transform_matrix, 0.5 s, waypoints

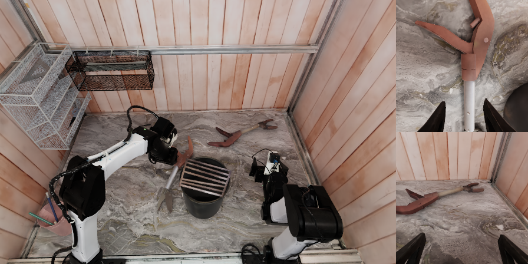R 358 -343 102, 97 -14 -19, -14 -99 1, 93. L 388 60 87, 23 -22 -95, -37 -92 12, 47. Camera -120 -57 884, 64 -1 -77, -2 -100 -1
right matrix: 0.185 -0.143 0.972 0.358 -0.019 -0.990 -0.142 -0.343 0.983 0.008 -0.186 0.102; gripper: 0.093
left matrix: 0.901 -0.370 0.228 0.388 -0.324 -0.921 -0.216 0.060 0.290 0.121 -0.949 0.087; gripper: 0.047

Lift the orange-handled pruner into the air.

left matrix: 0.930 -0.353 0.100 0.368 -0.332 -0.926 -0.178 0.057 0.156 0.133 -0.979 0.081; gripper: 0.046
